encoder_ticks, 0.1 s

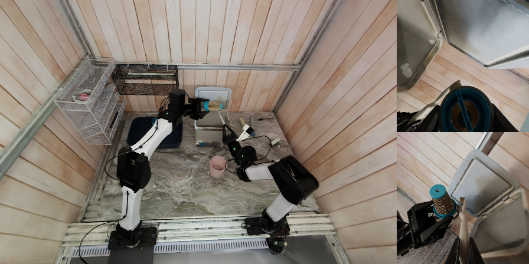R joints 24 97 32 83 7 52, 411 -147 249, 92 27 28, 38 -48 -79, 9. L joints -27 122 115 -9 36 -111, 506 -61 307, 43 -87 -23, 53 4 84, 56. Camera -92 52 865, 61 -8 -79, -9 -100 3
2321,3150,2407,2990,2125,2643,9,1740,3438,3356,1950,2453,790,56

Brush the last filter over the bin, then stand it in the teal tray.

2321,3150,2407,2990,2125,2643,0,1739,3435,3352,1951,2452,795,15
